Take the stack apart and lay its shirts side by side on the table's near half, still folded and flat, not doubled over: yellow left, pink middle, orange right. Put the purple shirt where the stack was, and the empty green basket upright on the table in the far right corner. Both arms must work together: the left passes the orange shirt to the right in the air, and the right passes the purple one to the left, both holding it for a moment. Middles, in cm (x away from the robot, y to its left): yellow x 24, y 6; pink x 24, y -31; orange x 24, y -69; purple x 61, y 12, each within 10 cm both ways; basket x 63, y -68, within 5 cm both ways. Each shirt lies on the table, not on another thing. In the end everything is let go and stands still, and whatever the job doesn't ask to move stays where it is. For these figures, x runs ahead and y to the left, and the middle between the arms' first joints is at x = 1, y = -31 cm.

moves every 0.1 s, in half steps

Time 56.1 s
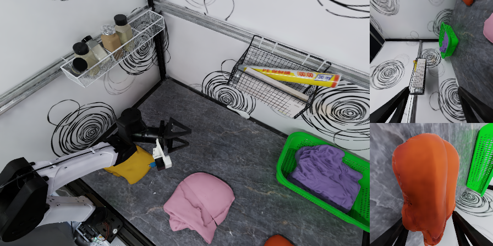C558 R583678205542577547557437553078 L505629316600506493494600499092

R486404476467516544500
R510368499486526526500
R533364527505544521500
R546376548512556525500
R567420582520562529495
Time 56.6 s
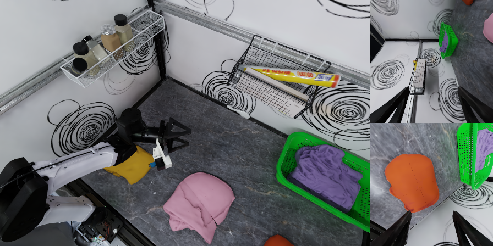C558 R589652213534584542574449543078 L505629316600506493494600500092

R585450608526564528495
R589478620529566527493
R595482625530566524500
R597478626531566522494
R598476629531566519495
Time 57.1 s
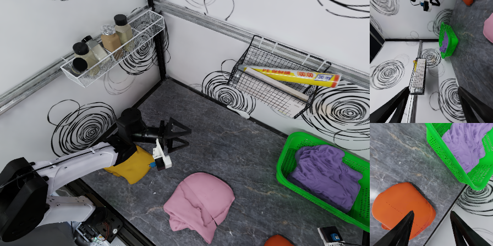C558 R602652234528587541593465511069 L505629316600506493494600500092

R597480631530566521493
R592484628528566524500
R594486629527564522494
R594484629527562522500
R593490626525556516500
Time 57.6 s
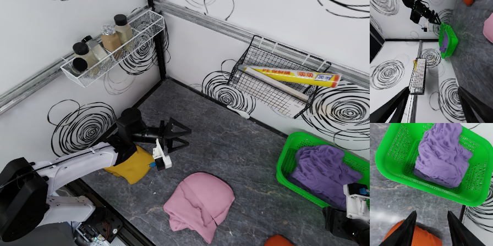C558 R621652264528585545594485469060 L505629316600506493494600500092

R590496622524552515500
R583510611521544512500
R577520604518538510500
R565528586512528507500
R559528576510522503500
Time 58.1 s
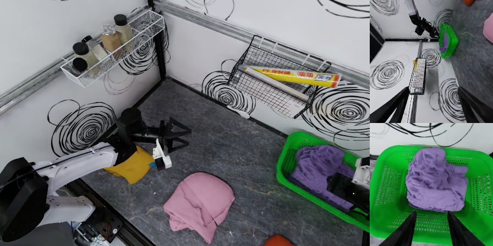C558 R636656286531581550585500448060 L505629316600506493494600500092

R542520553505516498500
R530512537502512496500
R518504521500508496500
R514498512498506495500
R509500505497504494500
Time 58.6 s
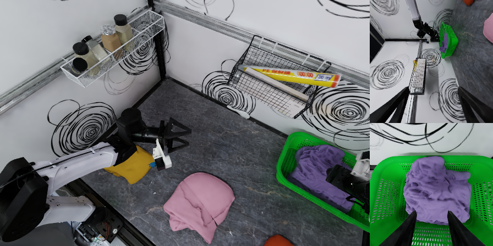C558 R640658292532580551583503444060 L505629316600506493494600500092

R508502502497502494500
R508504502497502494500
R508504502496502495500
R508504502496502495500
R505504503
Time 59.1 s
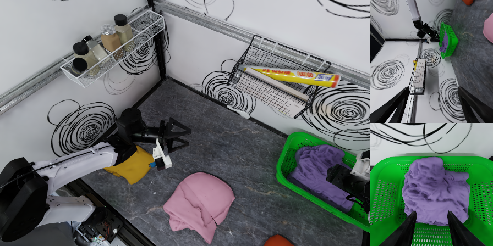C558 R640658292534580550582501443060 L505629316600506493494600500092

hold
hold
hold
hold
R506508510501500498495
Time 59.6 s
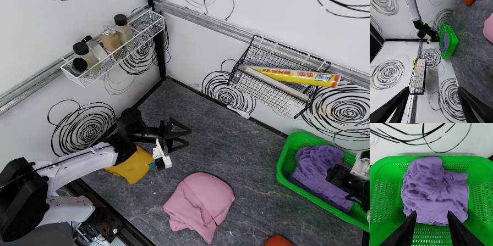C558 R641659292535580549582500442059 L505629316600506493494600500092

R510518519504500497495
R512540532505500496495
R515556540505500496500
R512558536505500496500
R509556525506500497500
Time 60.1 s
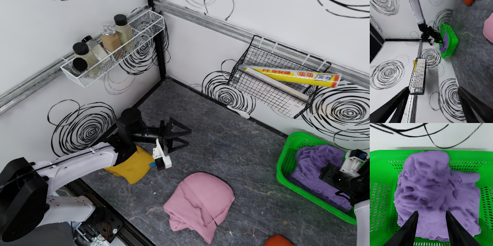C558 R642669297534580549582499443053 L505629316600506493494600500092

R507544513505500498500
R505538503
R504530502503502499500
R501530498
R501520498502502501486
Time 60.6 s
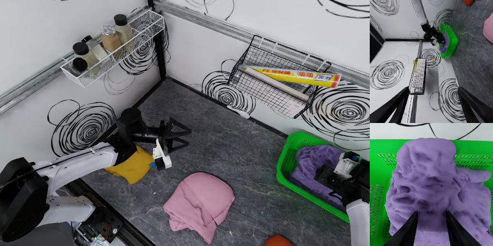C558 R642674298535579550582499443050 L505629316600506493494600500092

R501518498501502503486
R498516495498502504493
R498518492
R499518493
R499518493
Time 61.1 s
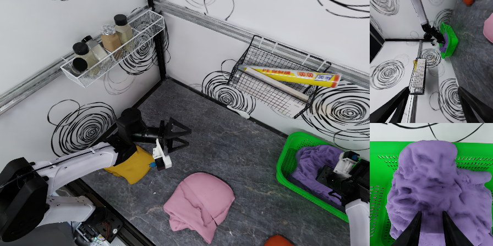C558 R642674298536579550582499443040 L505629316600506493494600500092

R498518492498502504486
R499516493498502504486
R498516492498500504492
R493516492
R493514492
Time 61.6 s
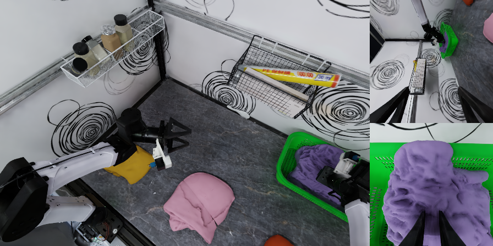C558 R643675298537578551582499442027 L505629316600506493494600500092

R492514493497500505500
R490514492495500504487
R490514492495500504487
R491514491495500504490
R491514491494500506493
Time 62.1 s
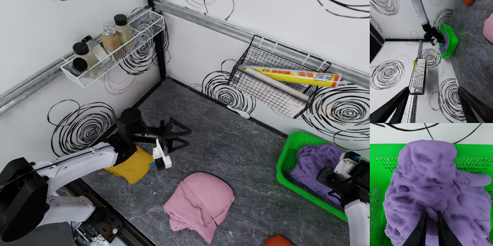C558 R643675298537577551582499442021 L505629316600506493494600500092

R491514491494500506493
R491514491494500506493
R491514491494500506480
R491512491494500506490
R491514491494500506490
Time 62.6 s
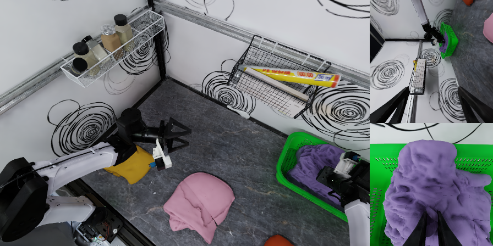C558 R643675298537577551582499442020 L505629316600506493494600500092

R491514491494500506490
R491514491494500506490
R491512491494500506490
R491512491494500506490
R489496487494500506490
R486478483494500506490
R482440479498500504490
R480402478502500501490
R479366477505498498490
R484330484514498492490
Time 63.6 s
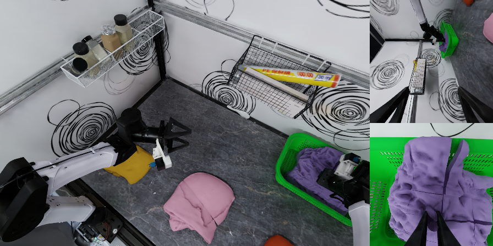C558 R639672294533582547582500442018 L505629316600506493494600500092

R490296492521500486490
R493272496527500480490
R494266499531500476485
R492266498532500474486
R497290501532500474487
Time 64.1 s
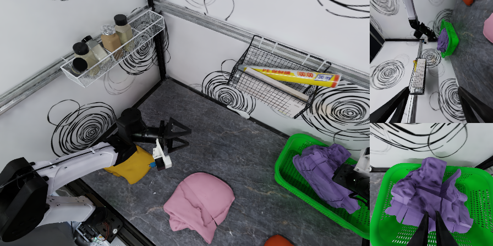C558 R637651292535579550582501442014 L505629316600506493494600500092

R503310506532500474487
R503348504529500477490
R503376504524500481490
R503390504523500483490
R504390505524500481490
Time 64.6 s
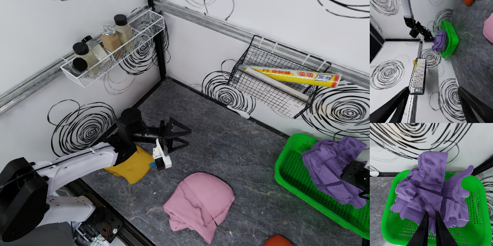C558 R637641292537577553582500442014 L505629316600506493494600500092

R505386507525500479490
R507386508525500479490
R507392508524500481490
R507410508520500484490
R505444507515498490490
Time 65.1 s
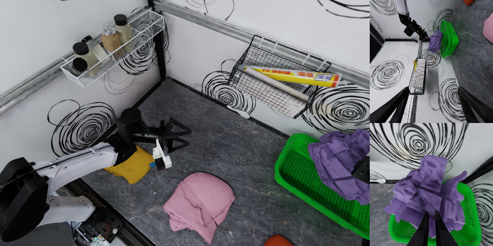C558 R638627293543568560582500442014 L505629316600506493494600500092

R503486506506498497490
R502516505
R500526504
R501528503495500504490
R502526501494500503490
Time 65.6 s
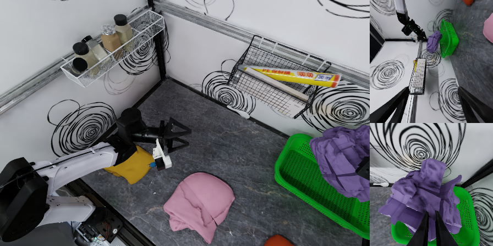C558 R638624294544565562582500443014 L505629316600506493494600500092

R502526501494500503490
R502524501494500503490
R502524501
R503522499
R501514498
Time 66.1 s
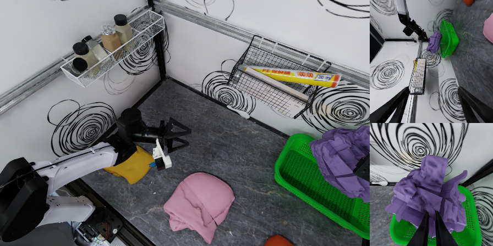C558 R638627294542567561582500443014 L505629316600506493494600500092

R499504497
R499494497
R501492498
R501492498
R500490500
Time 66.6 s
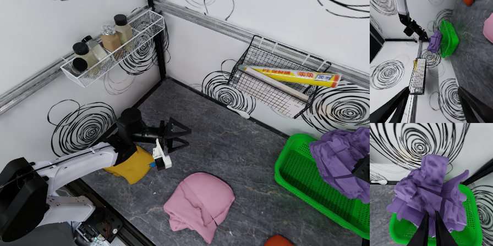C558 R638628294542568560582500443014 L505629316600506494494600500092

R500492500
R501492498
hold
hold
R500496500
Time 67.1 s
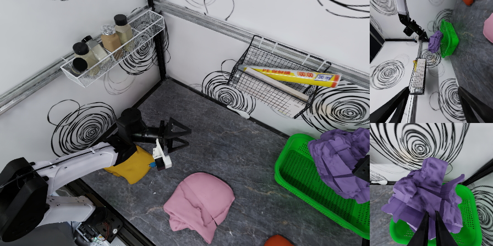C558 R638628294542567561582500443013 L505629316600506494494600500092

hold
hold
hold
hold
hold
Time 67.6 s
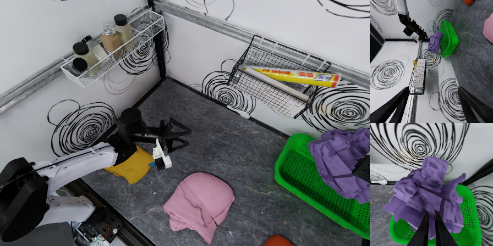C558 R638628294542567561582500443013 L505629316600506494494600500092

hold
hold
hold
hold
hold
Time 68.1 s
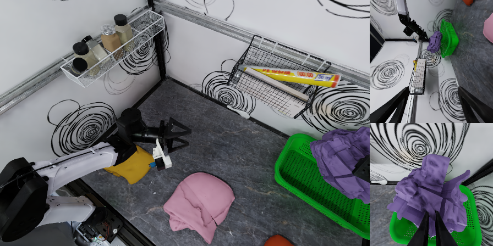C558 R638628294542567561582500443013 L505629316600506494494600500092

hold
hold
hold
hold
hold
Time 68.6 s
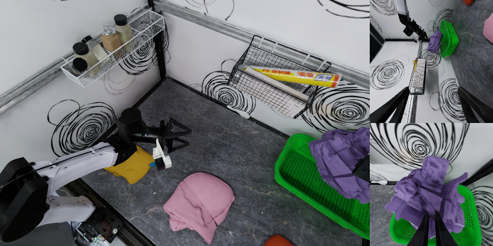C558 R638628294542567561582500443013 L505629316600506494494600500092

hold
hold
hold
hold
hold
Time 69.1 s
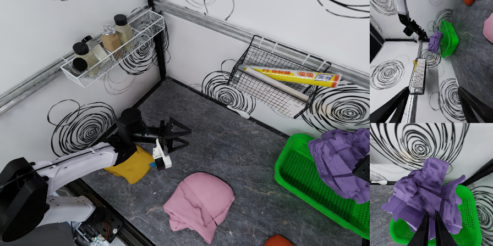C558 R638628294542567561582500443013 L505629316600506494494600500092

hold
hold
hold
hold
hold
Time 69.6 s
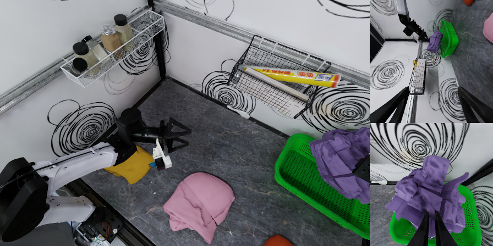C558 R638628294542567561582500443013 L505629316600506494494600500092

hold
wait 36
R489490492 L504492493499504497500
R479480484498500504490 L508486486498506495500
R445446475502490501490 L516476470499512493500
R414418466506478501490 L521468457499516490500
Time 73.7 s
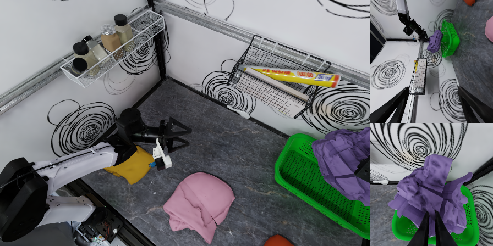C558 R637625293542567561582500443013 L505628316600505493495600499092

R369414472518450496490 L521472457500516491500
R333426488526424494490 L517476466500514491500
R320470504525414496490 L510482478501510494500
R325498523523414499490 L506486485500506496500
R334522537518422501490 L504490489501506498500
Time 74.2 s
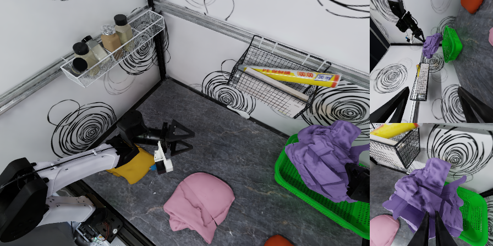C558 R607612286516557580598502479012 L508625311599502487498600499092

R340530542517428502490 L504492489
R344526547515434501490 L504492489
R349516547517440502490 L505492491
R353512547517444502490 L504492493
R356516546514448503490 L502492496
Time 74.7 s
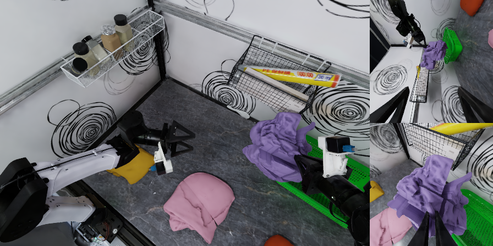C558 R579617295484551584599503516012 L508625310599502486498600499092

R374520538510454503490 L503492499
R393522533507460504490 L503492499
R426528523502472505490 L502494501
R447536517498480508490
R468542512493486508490
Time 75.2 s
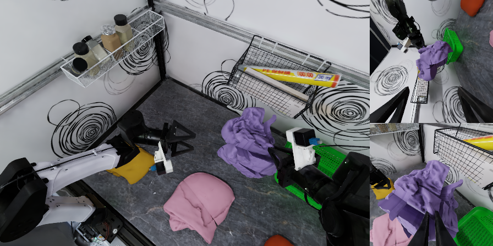C558 R563614300470546584594500534012 L508624309599501485498600499092

R479544509492490507490
R485544507492492507490
R486544508492492507490
R485544507492492507490
R485546506492492507490
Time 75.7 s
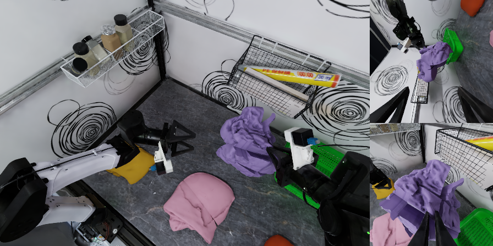C558 R562616300468546583594501535012 L508624309599501485499600499092

R488542505492492507490
R491528504493494505490
R495508502
R496496498
R497492496
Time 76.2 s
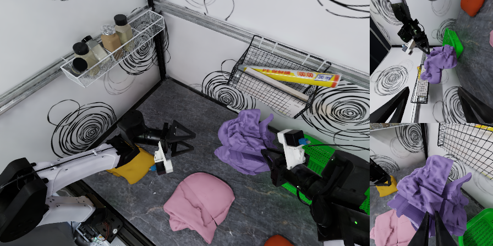C558 R561621301465548580592505538012 L508624309599501485499600499092

R497492496
R499492497
R499492497
R501492498
R501490498
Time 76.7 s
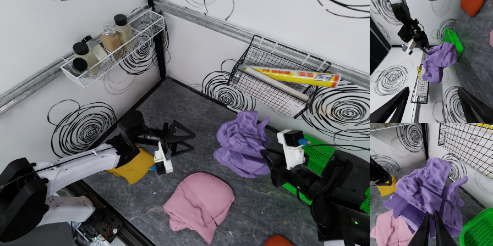C558 R561621301464548580592505538012 L508624309599501485499600499092

R500490500
R500494500
hold
hold
hold
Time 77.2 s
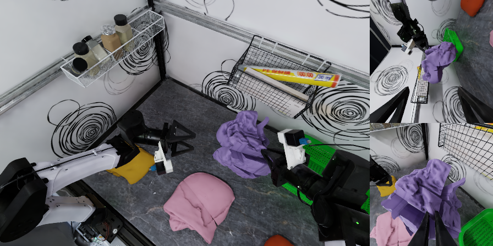C558 R561620301464548580592505538012 L508624309599501485499600499092

hold
hold
hold
hold
hold
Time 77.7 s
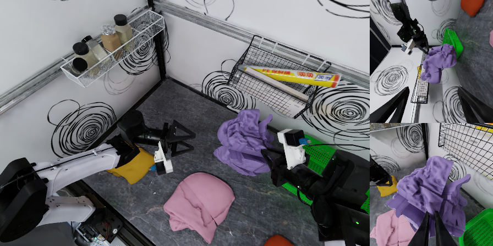C558 R561620301464548580592505538012 L508624309599501485499600499092

hold
hold
hold
hold
hold
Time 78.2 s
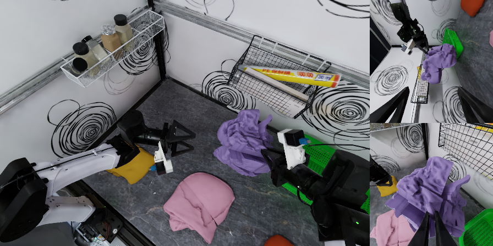C558 R561620301464548580592505538012 L508624309599501485499600499092

hold
hold
hold
hold
hold
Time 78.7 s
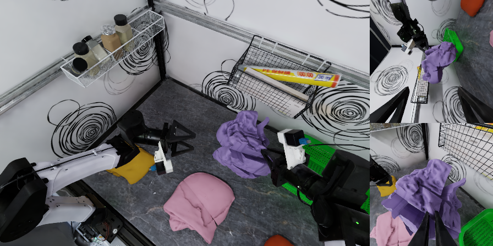C558 R561620301464548580592505538012 L508624309599501485499600499092

hold
hold
hold
hold
hold
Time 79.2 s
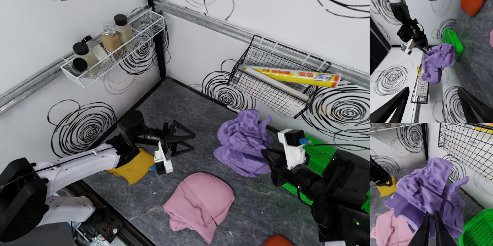C558 R561620301464548580592505538012 L508624309599501485499600499092

hold
hold
hold
hold
hold
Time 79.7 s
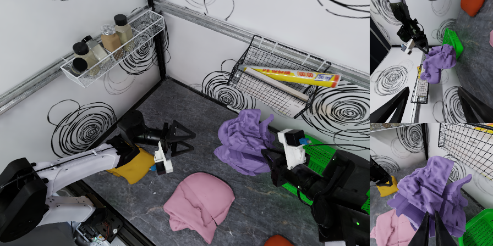C558 R561620301465548580592505538012 L508624309599501485499600499092

hold
hold
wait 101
L517512511497492510500
L534524525497482519500
L561518538499476527500
